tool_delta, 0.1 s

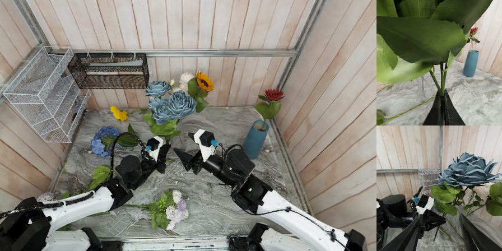R -11 530 360, -79 -6 61, 62 0 79, 70. L -78 651 426, 59 6 80, 80 5 -60, 6. Camera 901, 0 77 63, 100 0 0

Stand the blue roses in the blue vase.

R504503500498501500501 L536500498500513499494
